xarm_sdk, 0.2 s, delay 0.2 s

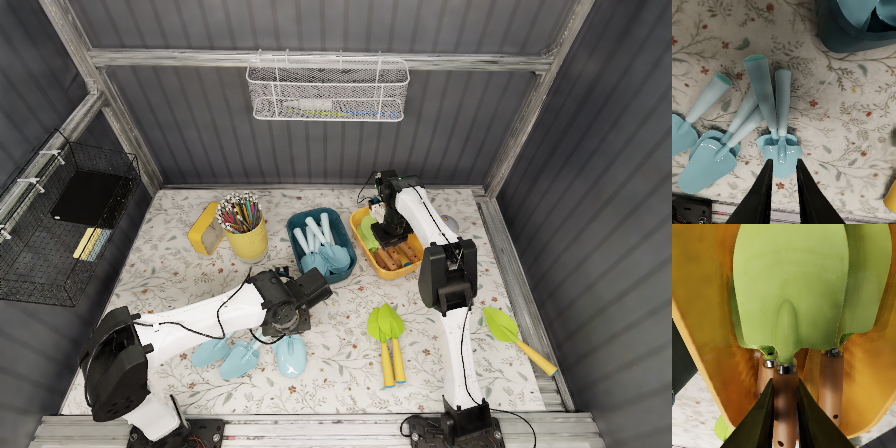R 464 -196 67, 3 1 -100, 38 -92 0, 22. L 219 68 97, 25 5 -97, 15 -99 -1, 26. Camera -106 -40 893, 62 -1 -79, -1 -100 0
right.set_servo_cartesian([464.0, -195.7, 66.9, -179.9, -2.1, 22.4])
right.set_gripper_position(206)
left.set_servo_cartesian([219.5, 67.9, 97.1, -179.4, -14.7, 8.2])
left.set_gripper_position(240)

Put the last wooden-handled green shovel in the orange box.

right.set_servo_cartesian([464.4, -195.7, 80.8, -180.2, -3.7, 22.0])
right.set_gripper_position(347)
left.set_servo_cartesian([240.6, 72.1, 87.9, -168.4, -16.0, 3.8])
left.set_gripper_position(235)
